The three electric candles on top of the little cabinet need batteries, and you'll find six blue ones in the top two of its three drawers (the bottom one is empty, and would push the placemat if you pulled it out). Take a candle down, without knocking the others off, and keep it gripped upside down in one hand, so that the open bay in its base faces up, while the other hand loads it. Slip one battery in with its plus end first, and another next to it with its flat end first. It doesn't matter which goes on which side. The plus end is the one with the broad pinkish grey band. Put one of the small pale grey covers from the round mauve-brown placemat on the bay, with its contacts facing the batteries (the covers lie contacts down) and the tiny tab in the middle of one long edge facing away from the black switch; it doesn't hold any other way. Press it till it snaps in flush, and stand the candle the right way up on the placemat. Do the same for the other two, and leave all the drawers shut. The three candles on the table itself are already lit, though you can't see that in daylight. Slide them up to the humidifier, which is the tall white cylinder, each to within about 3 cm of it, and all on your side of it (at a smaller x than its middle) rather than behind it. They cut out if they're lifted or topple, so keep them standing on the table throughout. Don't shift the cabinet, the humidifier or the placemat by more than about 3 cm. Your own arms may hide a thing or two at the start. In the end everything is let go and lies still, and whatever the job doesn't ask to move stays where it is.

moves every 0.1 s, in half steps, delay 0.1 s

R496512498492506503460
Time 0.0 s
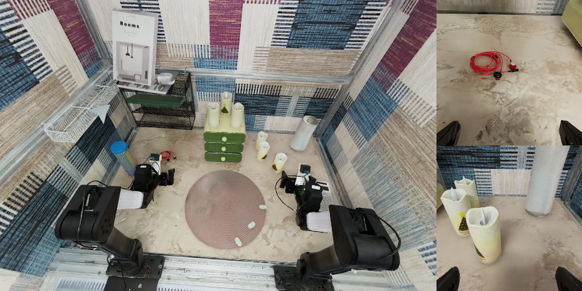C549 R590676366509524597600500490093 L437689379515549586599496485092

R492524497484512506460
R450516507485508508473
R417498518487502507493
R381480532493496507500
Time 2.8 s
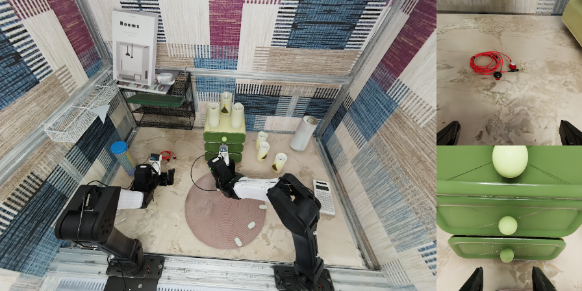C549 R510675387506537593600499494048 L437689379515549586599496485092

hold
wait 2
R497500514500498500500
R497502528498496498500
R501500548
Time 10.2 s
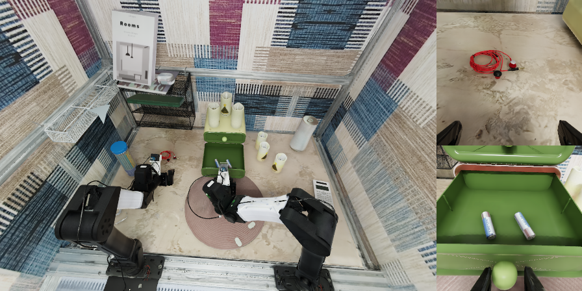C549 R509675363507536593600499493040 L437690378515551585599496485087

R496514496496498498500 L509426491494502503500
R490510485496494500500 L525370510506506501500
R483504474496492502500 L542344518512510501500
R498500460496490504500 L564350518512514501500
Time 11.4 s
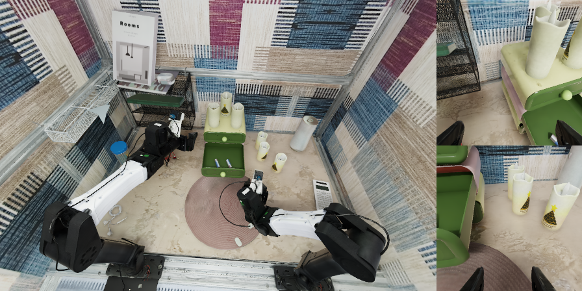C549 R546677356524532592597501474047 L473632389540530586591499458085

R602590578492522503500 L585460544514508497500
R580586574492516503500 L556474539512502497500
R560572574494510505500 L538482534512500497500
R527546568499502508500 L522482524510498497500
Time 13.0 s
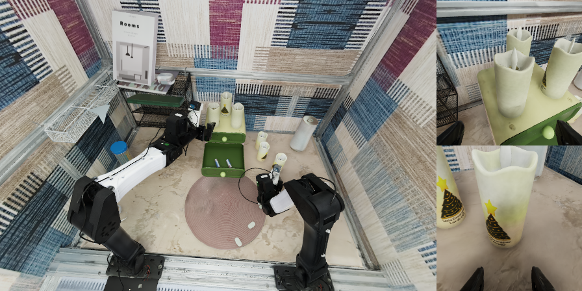C549 R574696374547536581587498450047 L490627398546523586588500453085

R494502505
hold
R502504498
hold
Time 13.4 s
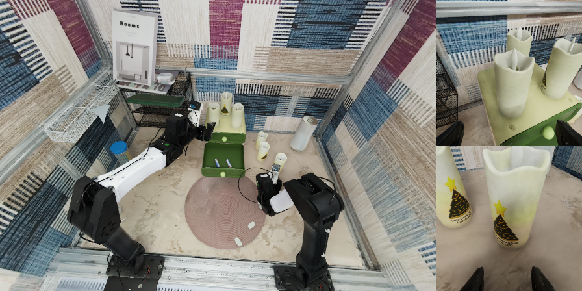C549 R573696375545536582588500452047 L490627398546523586588500453085

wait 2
R509504511498500498500 L507504511
R515506525498498498500 L514508523
R522508538 L529516545
R525506546 L540520560498502502500
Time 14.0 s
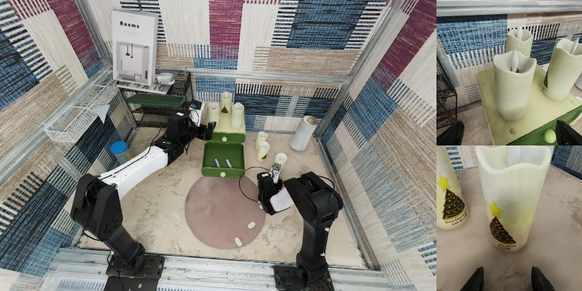C549 R574697376545537581588499452047 L490628400545524586588500453085

R521502546 L543510566
R515498545 L541500564
R511496545500492502500 L531494549
R509496545500490502500 L526494540500500500500
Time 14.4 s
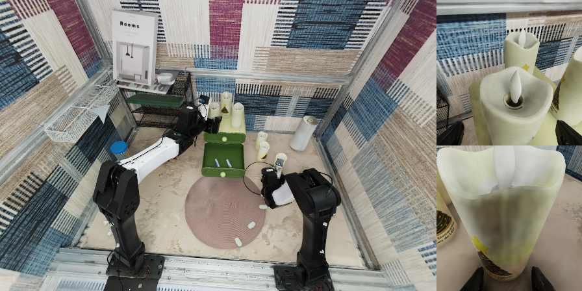C549 R579698383546537581587499451047 L498629412546523586588500453085

R532500541498490500500 L517504524
R554504537496492500500 L512512515
R572506535496494498500 L505516506494500503500
R574504535498494500500 L502514502494500503500
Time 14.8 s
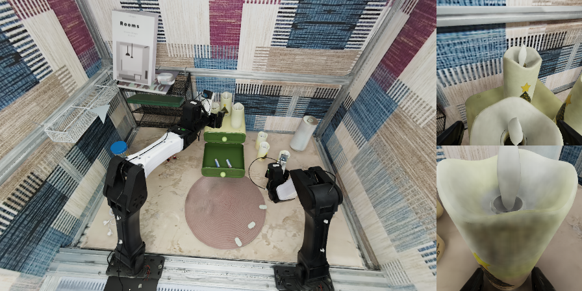C549 R587698390544537582588500452047 L500627417546521586588500453085

R570504537498490500500 L502512500
R566502540498490500500 L502510500
R566500542500490500500 L502512498
R566504540498490500500 L502514498
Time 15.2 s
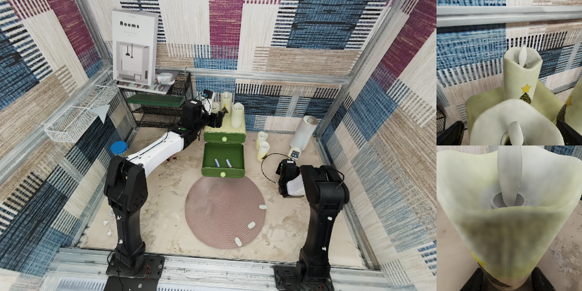C549 R602698395545537581588500452047 L500627417546521586588500453085

R566506538496490500500 L502514498
R568508537496490500500 L502510500
R566508536496492500500 L500506500
R563512532494494503500
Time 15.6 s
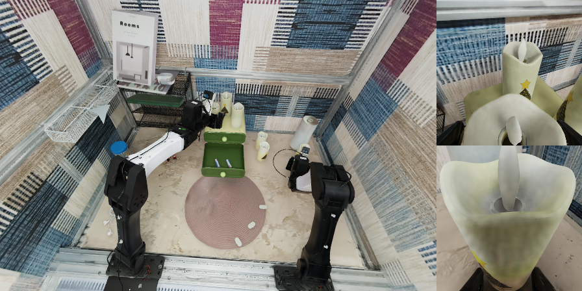C549 R616697401544536582588500452047 L501629417546524586588500453085

R551510527494494503500
R540510522494494503500 L500496500
R528512517494494501500
R521512514494494501500
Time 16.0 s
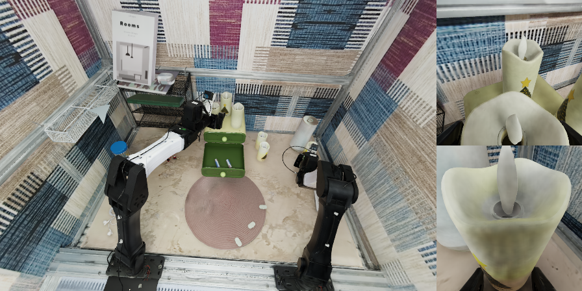C549 R627697405545535582588501452047 L501630417545524586588500453085

R515512511496496500500 L500496500
R513510509
R507512505
R500510504
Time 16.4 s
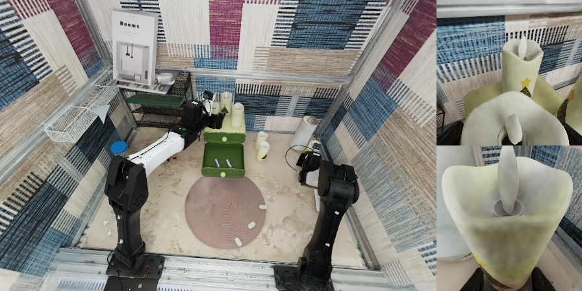C549 R630697407544535583588500453047 L501630417545524586588500453085

R498510502
R496508502
R496508502
R496508502
R496508502
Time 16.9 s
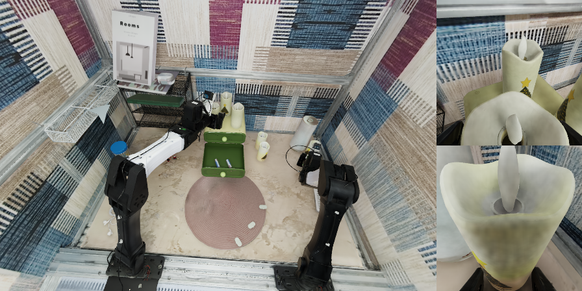C549 R630698407544536582588500453047 L501630417545524586588500453085

R496508502
R498506500
hold
hold
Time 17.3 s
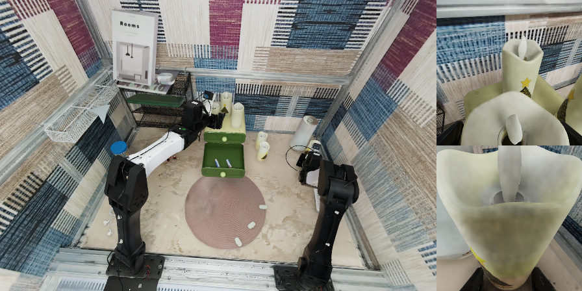C549 R630699407543537582589500454047 L501630417545524586588500453085

hold
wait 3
R495492488 L500498500500502500460
R492486477502502500500 L500498500500502500460
R475486446494504503500 L500498500500500500460
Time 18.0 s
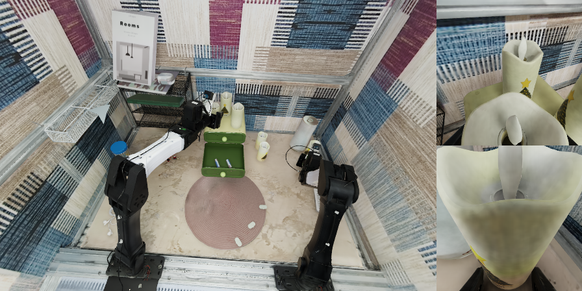C549 R630699406543538582589500454047 L501629417546524586588500453059

R462476423490506503500 L498500500500500500460
R449426437492506501490 L498506498498500502460
R441396456494506501490 L498510498496500502460
R427360477500506498494 L498496496
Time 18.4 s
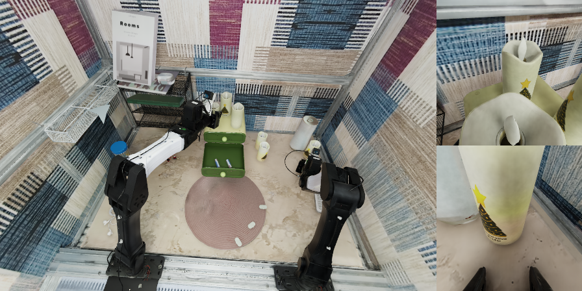C549 R625698396543544579588498453040 L501629417546524586588500453052

R423348476500506500500 L498484496
R423356470496508500500 L498460496498500500490
R424366467494508503500 L495440494504500500490
R412394469488504503500 L482458464498502500490
